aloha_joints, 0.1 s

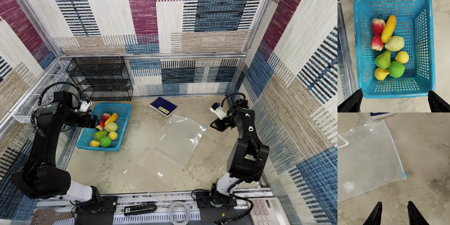R joints -21 94 76 -55 -35 -51, 362 -345 156, 42 44 -80, 59 -80 -13, 36. L joints 10 87 95 -73 9 18, 343 339 251, 40 -7 -91, -18 -98 0, 92. Camera -110 -75 883, 62 -1 -79, -4 -100 -2
[0.180, 1.521, 1.653, -1.280, 0.150, 0.322, 1.00, -0.366, 1.632, 1.322, -0.962, -0.604, -0.883, 0.39]

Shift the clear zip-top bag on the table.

[0.180, 1.521, 1.653, -1.280, 0.150, 0.322, 1.00, -0.389, 1.669, 1.286, -0.919, -0.681, -0.745, 0.39]
